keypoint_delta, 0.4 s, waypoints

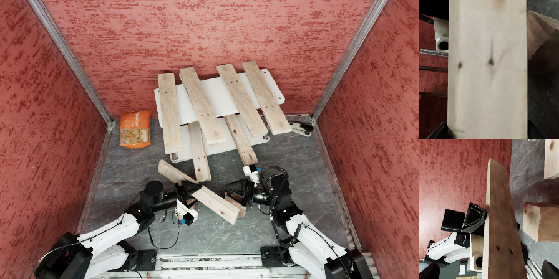R 60 803 305, -97 13 23, 14 99 5, 91. L -60 837 311, 90 27 34, -15 93 -35, 64. Camera 1005, -1 83 56, 100 2 0

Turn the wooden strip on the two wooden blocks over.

R488498496509473504487484495 L494483509525437508505458460
